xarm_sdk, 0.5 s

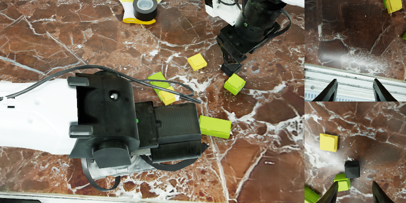R 351 -158 66, 12 6 -99, 66 -75 3, 56. L 93 52 124, 26 3 -96, 21 -98 3, 54. Camera -116 -4 711, 47 3 -88, 5 -100 0
right.set_servo_cartesian([351.1, -157.9, 66.0, 178.0, -7.1, 41.3])
right.set_gripper_position(508)
left.set_servo_cartesian([92.8, 52.1, 123.6, 178.3, -15.1, 12.4])
left.set_gripper_position(486)

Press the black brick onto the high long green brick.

right.set_servo_cartesian([343.4, -158.5, 54.3, 180.0, 0.5, 44.5])
right.set_gripper_position(509)
left.set_servo_cartesian([92.3, 52.1, 123.4, 178.3, -15.0, 12.4])
